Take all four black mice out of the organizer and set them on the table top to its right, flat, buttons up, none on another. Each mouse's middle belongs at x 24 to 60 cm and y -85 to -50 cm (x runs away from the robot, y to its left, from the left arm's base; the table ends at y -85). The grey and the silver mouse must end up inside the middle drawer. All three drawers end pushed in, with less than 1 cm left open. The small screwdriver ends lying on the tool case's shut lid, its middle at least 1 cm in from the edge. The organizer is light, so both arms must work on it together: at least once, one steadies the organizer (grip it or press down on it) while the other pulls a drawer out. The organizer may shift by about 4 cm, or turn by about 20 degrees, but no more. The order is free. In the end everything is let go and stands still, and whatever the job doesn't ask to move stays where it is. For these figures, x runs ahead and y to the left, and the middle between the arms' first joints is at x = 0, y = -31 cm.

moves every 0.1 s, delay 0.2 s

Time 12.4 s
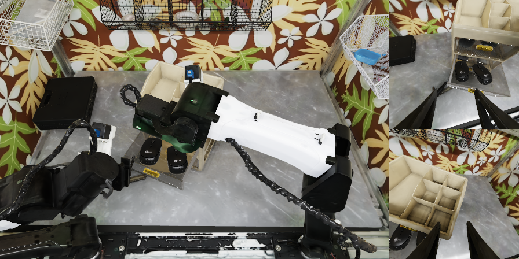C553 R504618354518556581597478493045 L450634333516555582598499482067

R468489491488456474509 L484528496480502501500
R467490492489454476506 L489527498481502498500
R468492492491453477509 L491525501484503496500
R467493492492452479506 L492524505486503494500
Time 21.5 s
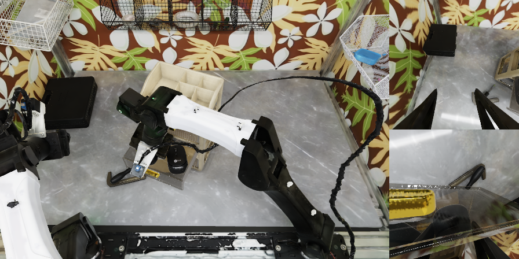C553 R464664351475597506407474528060 L404637347489566575599500515067

R504436484504501509490 L530503499487527516500
R500424486507501514490 L535508496482534521500
R507423479507501514490 L538512493480539524500
R514418472507501514490 L537514490480541525500
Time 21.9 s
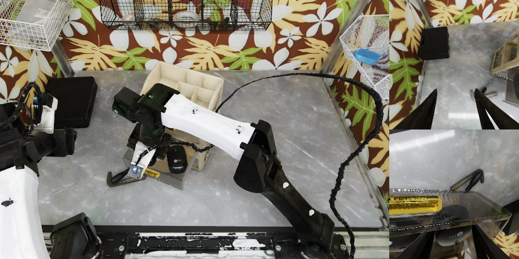C553 R464660347476597505407476527060 L412635349497568573599510495067

R532428461504500509490 L535514488481542525500
R544441454502500504490 L535513487483544525500
R558456452499501500490 L535512486485545524500
R566464458499503499490 L536512486486546523500
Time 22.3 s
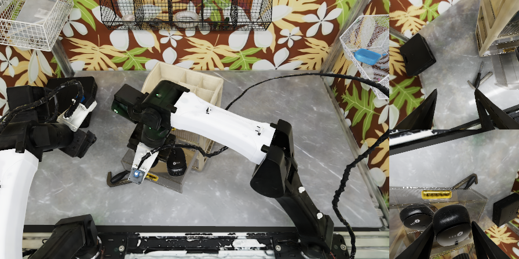C553 R469648339474596508407473527060 L427635350510579561583528451067

R575470478500509498490 L536511485488547522500
R578472491501513499490 L536510486489548521500
R578477509503519501490 L536510485491549519500
R578484520504524501490 L536510485492550518500
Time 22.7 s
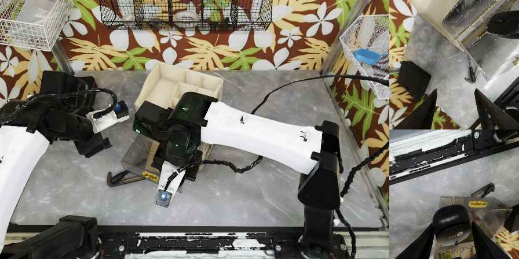C553 R489646325483599503406483529060 L441636349518587545542534416067

R574489532505528502490 L537508485494551517500
R566492539506530504490 L538508485495551516500
R559495547508531506490 L539509485496552515500
R554496551509531507490 L539509485496552515500
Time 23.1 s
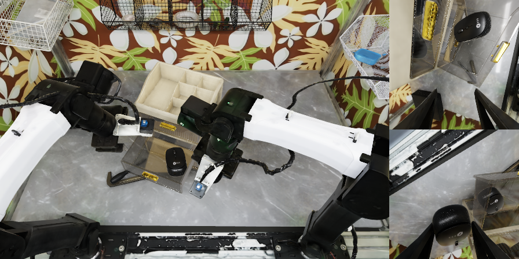C553 R514649331492600505415490551060 L456637347524592530489533406067

R548497556510530507490 L540509485497552514500
R544498559511529508490 L540509485498552513500
R539499562512527508490 L531510485498544511500
R536502563512525507490 L523509486497537510500
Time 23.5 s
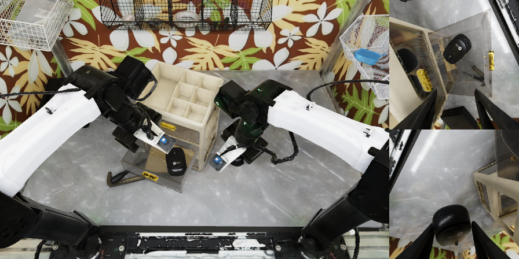C553 R532655347495599510437489577060 L473638345525595517439530426067

R532504566512523506490 L508508488496523508500
R530505567513521506490 L499508490496514506500
R529503569513519506490 L494508491496507505500
R527499572515518506490 L493508491495504505500
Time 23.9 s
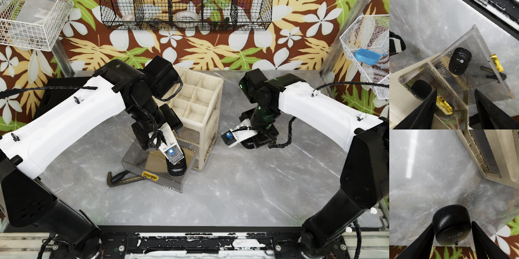C553 R546663365496599515461485591060 L482638343524596511416526452067

R525495575516517506490 L493508492495502504500
R523492578517516507490 L493508492495502504500
R520494571516514506490 L494508493495501504500
R517497564514512505490 L496507494495501503500
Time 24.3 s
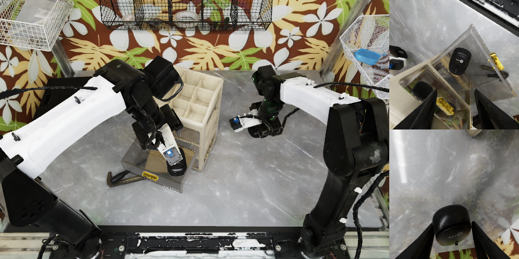C553 R556673383498598519480481596060 L482638343524597510414526456067

R509500544511508504490 L497506495496500502500
R503500530509504504490 L498503497
R500495519508502503490 L499501498
R499493515506502503490 L500501498
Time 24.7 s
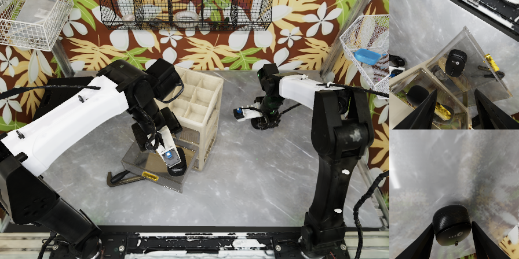C553 R561683397499597522491478597060 L481640341521598507413522456067

R500492512505502502490
R500492511504501502490
R501492509503501502490
R501494508
